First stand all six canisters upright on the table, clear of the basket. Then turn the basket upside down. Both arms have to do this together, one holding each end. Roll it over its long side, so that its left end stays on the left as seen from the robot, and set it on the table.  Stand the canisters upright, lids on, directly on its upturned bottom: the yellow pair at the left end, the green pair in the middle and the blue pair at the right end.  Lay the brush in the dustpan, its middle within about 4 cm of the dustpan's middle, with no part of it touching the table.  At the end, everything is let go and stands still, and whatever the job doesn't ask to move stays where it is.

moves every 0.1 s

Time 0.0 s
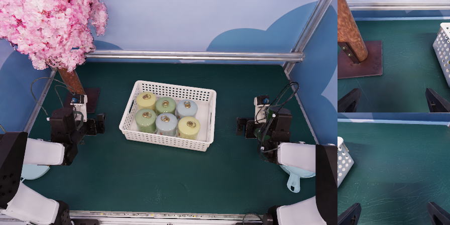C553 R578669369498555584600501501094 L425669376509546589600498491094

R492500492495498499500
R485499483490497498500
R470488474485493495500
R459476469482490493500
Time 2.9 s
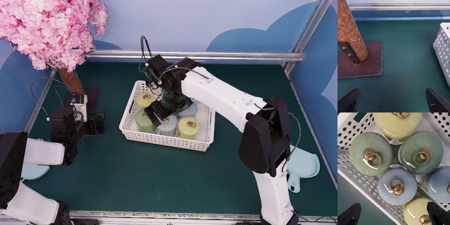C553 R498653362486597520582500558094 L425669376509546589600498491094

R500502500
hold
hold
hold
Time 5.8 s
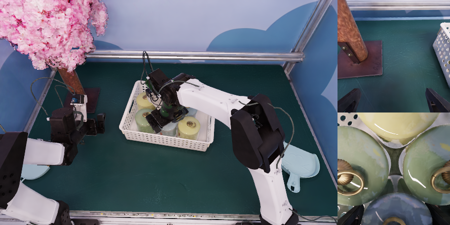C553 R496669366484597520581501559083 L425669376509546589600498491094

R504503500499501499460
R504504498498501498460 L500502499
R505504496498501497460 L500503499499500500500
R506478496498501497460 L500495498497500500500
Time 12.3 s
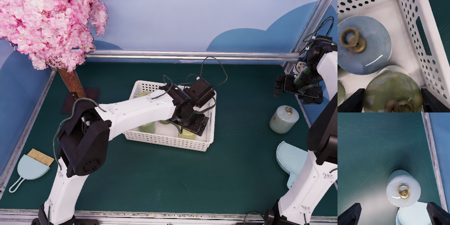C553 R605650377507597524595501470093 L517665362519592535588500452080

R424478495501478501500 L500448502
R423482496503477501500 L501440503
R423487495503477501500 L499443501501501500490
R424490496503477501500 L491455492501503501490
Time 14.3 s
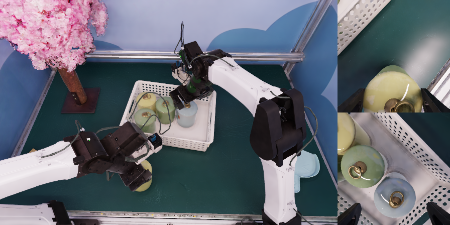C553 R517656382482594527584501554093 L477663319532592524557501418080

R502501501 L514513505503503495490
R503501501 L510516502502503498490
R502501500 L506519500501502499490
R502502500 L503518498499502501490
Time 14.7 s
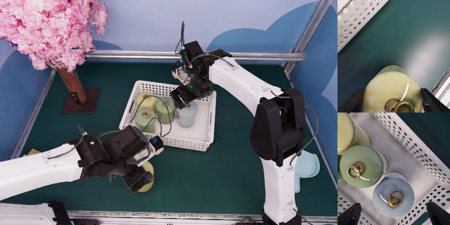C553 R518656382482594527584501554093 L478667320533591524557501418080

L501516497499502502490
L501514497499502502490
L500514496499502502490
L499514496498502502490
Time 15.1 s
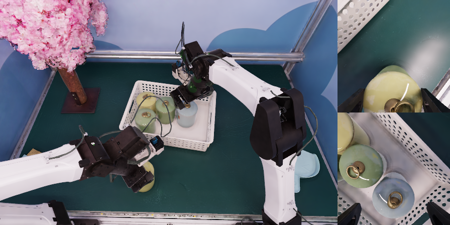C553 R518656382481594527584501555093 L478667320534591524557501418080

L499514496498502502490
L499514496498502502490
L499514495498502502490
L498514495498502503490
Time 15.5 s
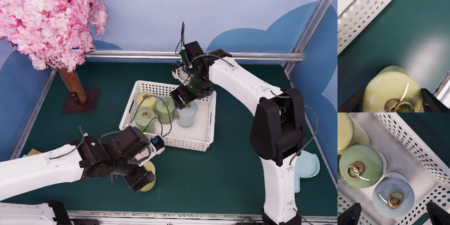C553 R518656382481594527584501555093 L479667320535590525557501418080

L496514494498502504490
L495514494497501504490
L494514494497501505490
L494514494497501505490
L494514494497501505490
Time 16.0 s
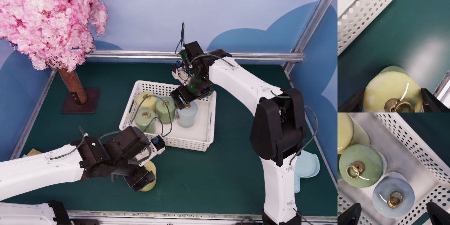C553 R518656382482595527584501555093 L480667320536590525557500417080

R499508502501500500500 L494514494497501505515
R498517503502500501500 L494514494497501505515
R498528503 L493514494497501505514
R498532504 L495508496498501503500
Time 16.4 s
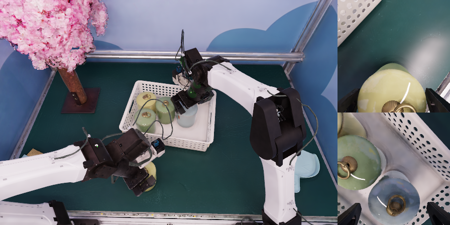C553 R518663381483595525584501555093 L478671319533592523556501417093

R496530506504500502500 L497502498
R496528506504500502500
R496518506503500502500
R496508506
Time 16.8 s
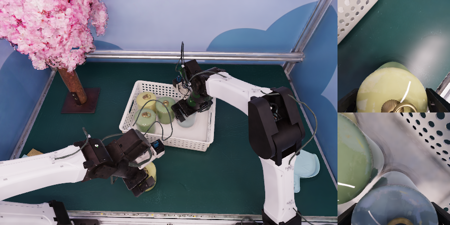C553 R519672380483595524584501554093 L478671319532592522555501417093

R496499506503500501492 L499500499
R497495504502500501492 L499501499
R498494503502500501460 L498493499499500501500
R498492503502500501460 L498485498
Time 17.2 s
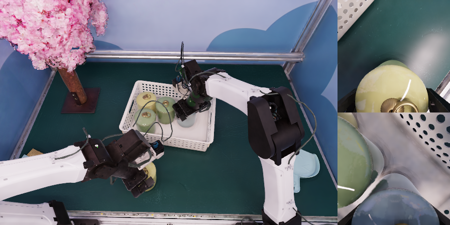C553 R518672381482595525584501555079 L477671318530593521555501417093

R498492503502500500460 L499474499
R499493502501500500460 L503463501
R498477503503500501460 L504455502
R498460504504500501490 L502454501
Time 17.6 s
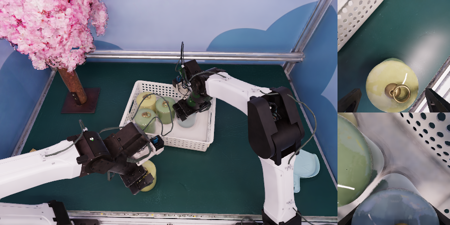C553 R519672380483596523584502555079 L477662319530593521555501417093

R497441505504500502490 L500454503
R496423508507500503490 L499455505
R496416508508500504490 L499461513500498500500
R499419503506500503490 L497468522499495500500
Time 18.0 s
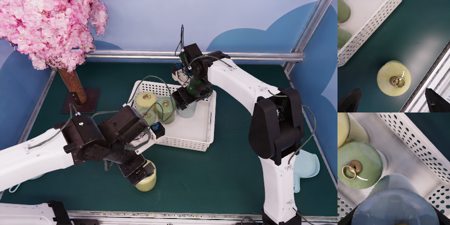C553 R518656382482595526584501555079 L479649321532592522556501417093

R513426500505504502490 L496481535498492501500
R525434500505507502490 L496488543498490502500
R550458500504515501490 L497495549499489501500
R569471501505521502490 L498497553499489501500
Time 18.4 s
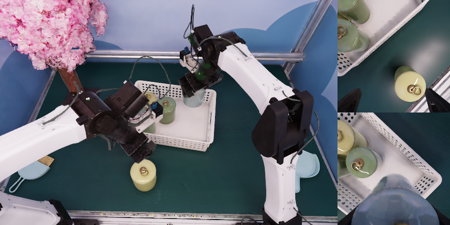C553 R526644382484595526588502548079 L477647335526594523565500424093

R581475500506525502490 L498499555500488500500
R583471503509527503490 L499498558500488500500
R580469507513527502490 L499498558501488500500
R578472508513526501490 L499498560501488500500
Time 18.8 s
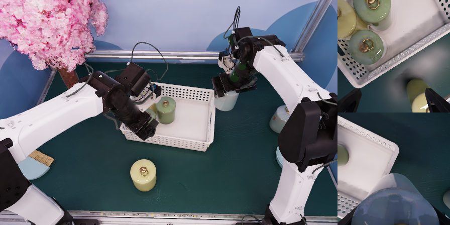C553 R555644379492596526598503521079 L476650352521595524575500434093

R576476509513526500490 L498500556501488500500
R576479511513526500490 L496502553501488500500
R561492512513521499490 L496505544501490500500
R546502512513515499490 L497507537501491500500
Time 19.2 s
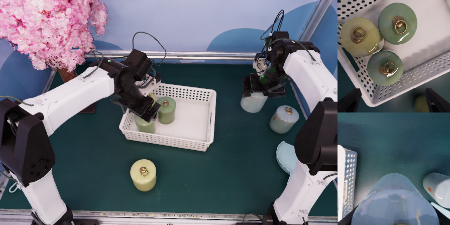C553 R580648378500596528600502495079 L476653367518595524581500441093

R523514513513508498490 L498511524501493500500
R507519515514503498490 L498513516501495500500
R500517517514501498490 L499508511502496500500
R500513520515501498490 L498506509502496500500
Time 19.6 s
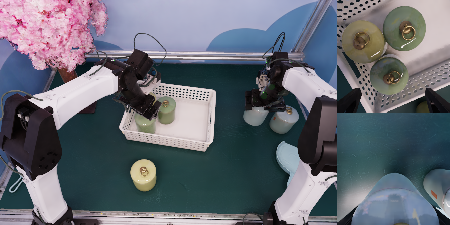C553 R583664375501597525600502491079 L477655370517595524582500443093

R500502522515501498490 L497505508501496500500
R500498522514501498490 L497504507501497500500
R500498518511501499490 L497504506501497500500
R500502514509501499490 L497504506501497500500
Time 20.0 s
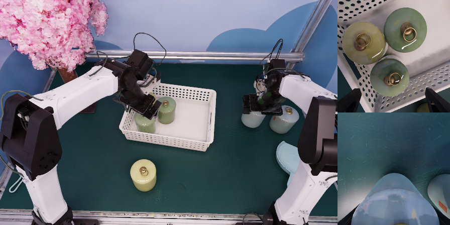C553 R583669376501596530600502491079 L477656370518595525582500443093

R499504509505501499490 L497504505
R499504506503501499490 L498502504
R499498508504501499490 L499501502
R499494509505501499490
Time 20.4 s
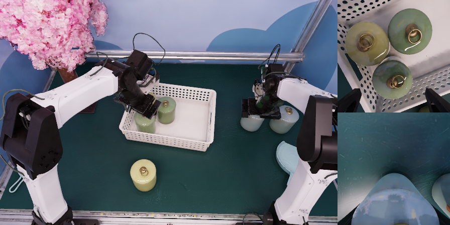C553 R583673375501596527600502491079 L476657371517595526584500445093

R499490510506501499490
R499490511506501499490
R499490511506501499490
R499490511506501499490
R499490510506501499490
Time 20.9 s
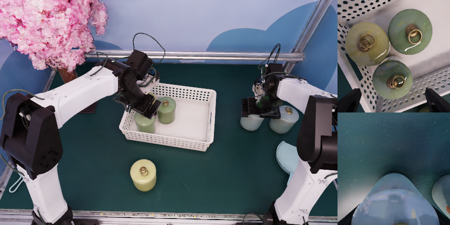C553 R583673376501596529600502490079 L476657372517595526584500445093

R500491508505501499490
R501492505504501499490
R502493503503500499490
R501493502
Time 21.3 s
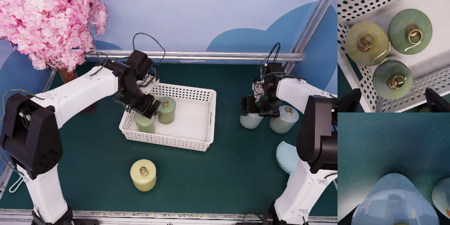C553 R583672378502595531599502490079 L476657372517595526584500445093

R501494501
R501494500
R500495500
R500497500
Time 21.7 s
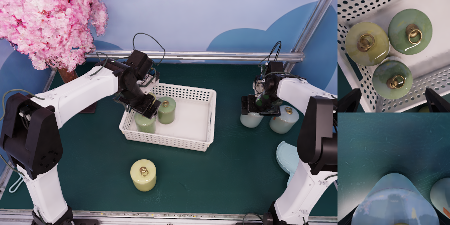C553 R583671378502595533599501490079 L476657372517595526584500445093

hold
hold
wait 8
R500506500 L501509504
R500511500 L503518508501500499500
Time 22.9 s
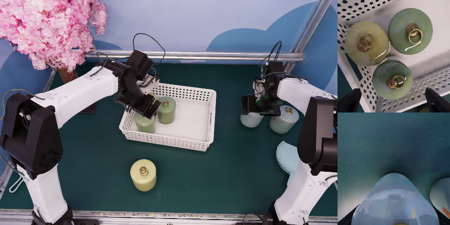C553 R583671378502594533599501490079 L476657372517595526584500445093

R500510500 L503529508
R500508500 L503536508
R500505502500500500515 L502537507
R500504502500500500515 L502534508
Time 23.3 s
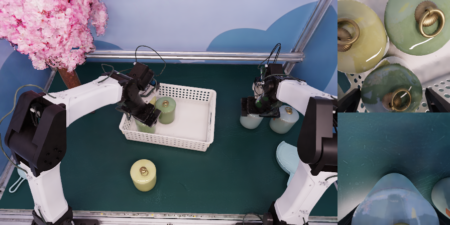C553 R583672378502594533599501490086 L475669371515596524584500445093

R500504501499500500514 L502521508503500499500
R500506496497500500500 L502509509
R500496493495500500500 L503498509503500499491
R500485491495500500500 L502495507502500499491
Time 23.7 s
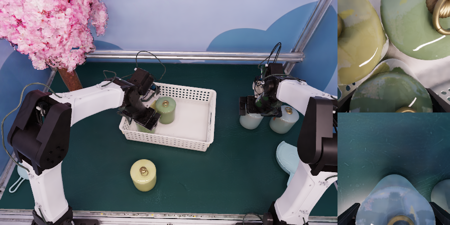C553 R583671378502594534599501490093 L476674371516596524584500445087

R500467491495500500500 L501495505502500499460
R500452492496501500500 L502493506502500499460
R497441493497501500500 L501493505501500499460
R494440492497500500500 L501494504501500499460
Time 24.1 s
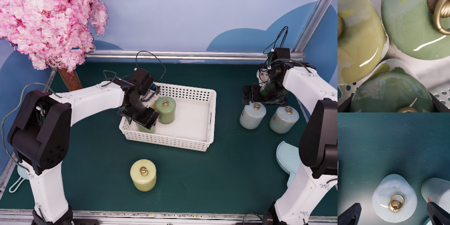C553 R583656380503593536600501490093 L476674371516596525584500445079

R472455492497495501500 L502479506502500499460
R452471492497489501500 L502464507503500499490
R432489491497484502500 L502445508504500498490
R423496494499483502500 L504429511506500497490
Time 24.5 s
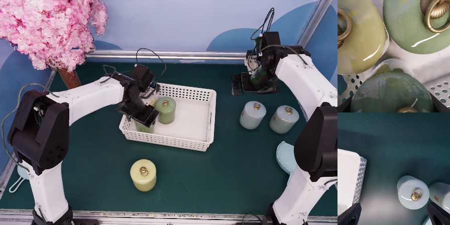C553 R567645382497592538600501505093 L475668371514597522584500445079

R422499497501483502500 L504422510507500496490
R422498501502484503500 L501420505506500497490
R423498506503484503500 L497422500506500497490
R422502509502484503500 L494422498506500497490
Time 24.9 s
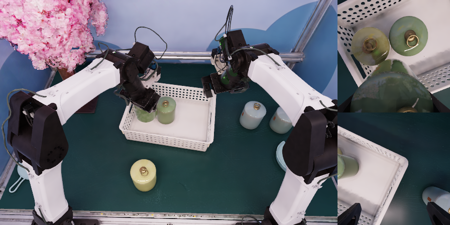C553 R541642382487590541596501527093 L477650373516596525584500445079

R422507508501484502500 L479437487506494497490
R421510506500484501500 L463451476506488497490
R420508507501483502500 L447470461505483497490
R419506508502483502500 L439481454505479498490
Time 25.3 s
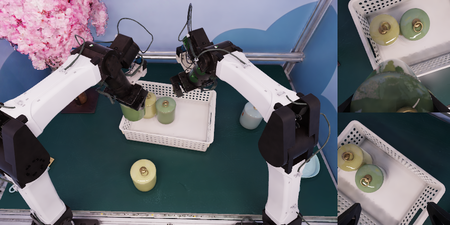C553 R514641386477587543589501546093 L465641364513596526589500454079

R434522507502485501500 L438488456507478497490
R448539505501488500500 L440491463508477497490
R474551500497493498500 L439498475510477497490
R489554499496496498500 L438504484510476497490
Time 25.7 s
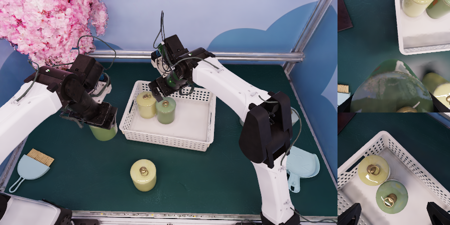C553 R498648387471586542582500557093 L442644348506596527597501476079

R498541499495499498500 L437514496511477498490
R499527501497499499500 L437520504511478499490
R497514504 L439524512511481500490
R498514502 L441524518512483500490
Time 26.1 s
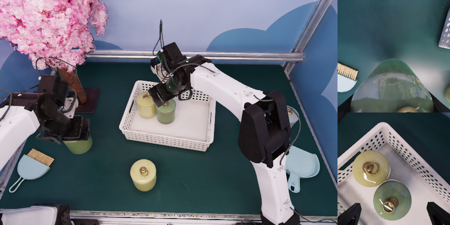C553 R497653387471586542582499558093 L420657343498597526600501505079

R500515500497500500500 L458522520512490501490
R501516499496500499500 L473519521512495501490
R501516499496500499500 L490512521511500501490
R501513499496500499500 L497506520510502501490
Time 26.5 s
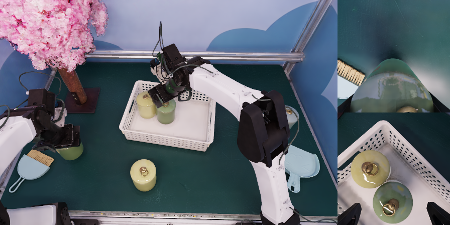C553 R497655387471587541582500558093 L411667343495596527599502514079

R501508499 L498501519510502501490
R501502499 L498500518509501501490
R501499499 L499502515507501500490
R501498499 L499504512505501500490
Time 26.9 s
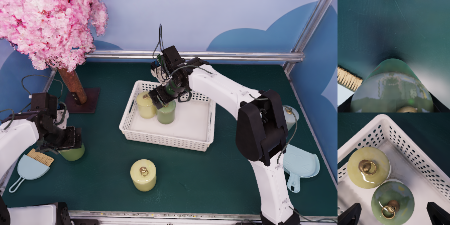C553 R497657387472588539581501558093 L411671343495596528599502513079

R501498500 L500503508504501500490
R500498500 L500501506503501500490
R500497500 L500497508504501500490
R499497501 L499494510505501500490
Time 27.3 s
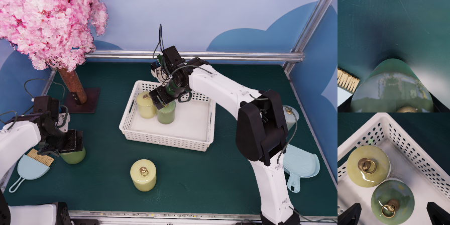C553 R497657387472588538582501558093 L411673342495596526599502513079

R499497501 L499493511505501500490
R499497501 L499493511505501500490
R499497501 L499492511506501500490
R499497501 L499492511506501500490
R499497501 L499492510505500500490
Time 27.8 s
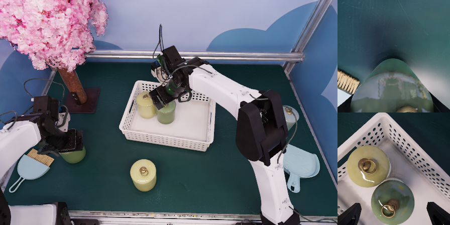C553 R497657387472588538582501558093 L411673343495596527599501513079

R499498501 L500493508504500500490
L500494506503500500490
L500494505
L500494504
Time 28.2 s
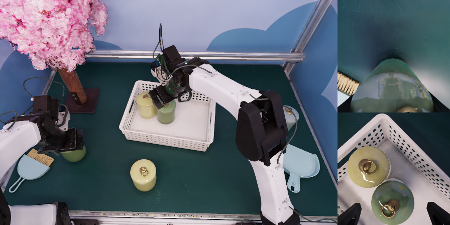C553 R497657387472588539582501558093 L411673344496596529599501512079

L499494504
L499495503
L500496503
L500498501
hold
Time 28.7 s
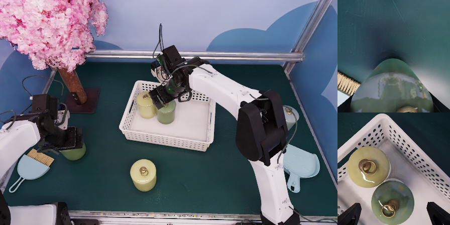C553 R497657387472588539582501558093 L411672345495595530599501512079

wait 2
R499508501501500501500 L500504500
R498517503502500501500 L500508501
R498529501 L500508500
R499537499 L500509499
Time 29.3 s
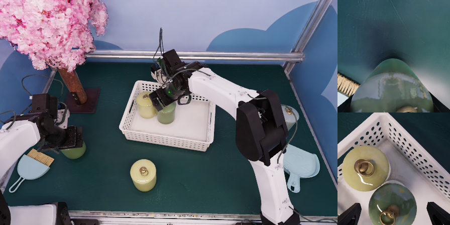C553 R497661387471587539582501558093 L411672346495595532599501513079

R500539498 L500510496499500500515
R500539499 L501510495498500500515
R500529499500500500500 L501511493497500500514
R500519499 L502513488495500499500
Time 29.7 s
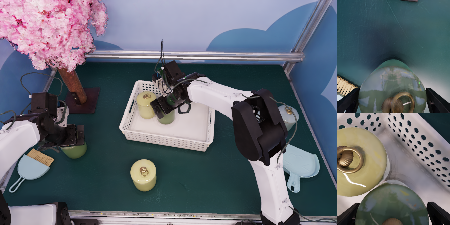C553 R497670387471587540582501558093 L411671348495593535599501513093

R500510499499500499491 L502507485493500499500
R501508497498500499491 L502499484492500499500
R502507497498500499460 L502488484492500499500
R503505497498500498460 L502477487494500499500
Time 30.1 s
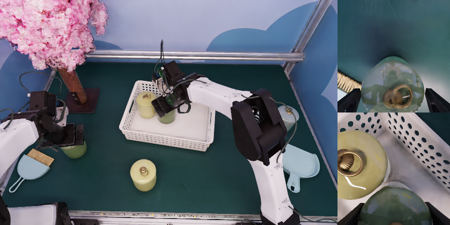C553 R497670387470587540581501558080 L411667347495594534599501513093

R503505497498501498460 L502470488494500499500
R503506496498500498460 L503469486493500499500
R502488498499500499460 L504470486492500499500
R501471499500500500490 L505471486492500500500
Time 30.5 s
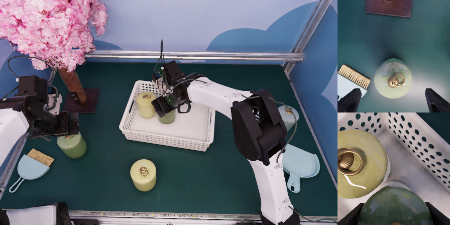C553 R497670387471587539581501558080 L411653349495593536599501513093

R501451500501500501490 L516477491494498500500
R498433503504500502490 L526483496495496501500
R498425502505500503490 L538492501496495501500
R499423500504500503490 L540497506497492502500
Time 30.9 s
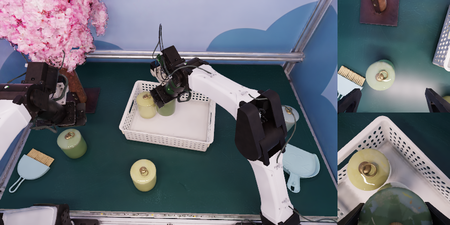C553 R496654388470587540581501558080 L422644351496592539599500510093

R505430489504500503490 L541503511498489502500
R509436479504499503490 L541507515499487503500
R519459457503496502490 L540507521500486503500
R525468440504494502490 L538506527502485504500
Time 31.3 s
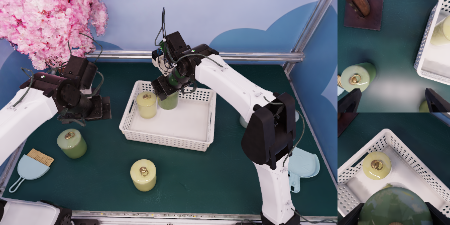C553 R501643381471587539581501558080 L439643356494591540599500514093

R529475426504492503490 L535506533503485504500
R525476427507491505490 L533506536504486505500
R522478432508491506490 L530507538503487505500
R522484434507491506490 L529508540503488505500
